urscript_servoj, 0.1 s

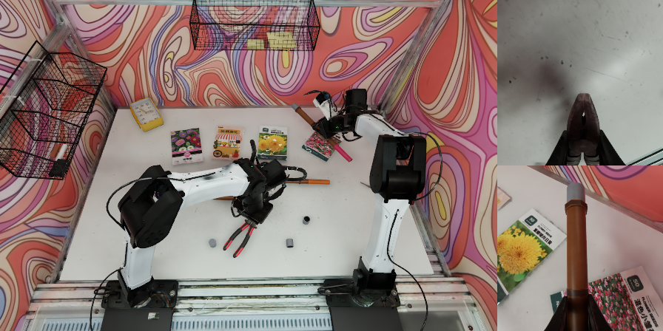R joints -1 126 96 -23 -29 -28, 550 -244 97, 55 45 -70, 60 -80 -5, 19. L joints -55 113 82 -56 3 -19, 210 -11 53, -1 -8 -100, -59 -81 7, 25. Camera -144 14 854, 57 -1 -82, -1 -100 1
servoj([-0.0257, 2.1904, 1.6686, -0.4081, -0.4987, -0.4911]) # right
rq_move(204) # right
servoj([-0.9662, 1.9653, 1.4305, -0.9714, 0.0449, -0.3274]) # left
rq_move(187) # left

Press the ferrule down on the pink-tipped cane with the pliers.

servoj([-0.0522, 2.2786, 1.7446, -0.3929, -0.3533, -0.4251]) # right
rq_move(255) # right
servoj([-0.9437, 2.0136, 1.3942, -0.9487, -0.0182, -0.3541]) # left
rq_move(255) # left
